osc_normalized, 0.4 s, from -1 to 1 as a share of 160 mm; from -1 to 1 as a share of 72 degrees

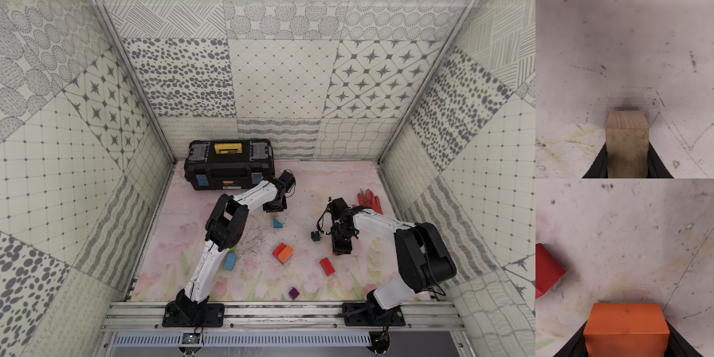R 236 -229 29, -2 -1 -100, 99 -11 -2, 59. L 412 28 32, 23 3 -97, 10 -100 0, 29. Camera -117 61 903, 63 -1 -78, -1 -100 1

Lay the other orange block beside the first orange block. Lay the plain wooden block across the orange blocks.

[-0.011, 0.430, 0.255, 0.004, -0.008, -0.147, -0.04, -0.045, 0.206, 0.230, 0.012, 0.022, -0.224, 0.60]
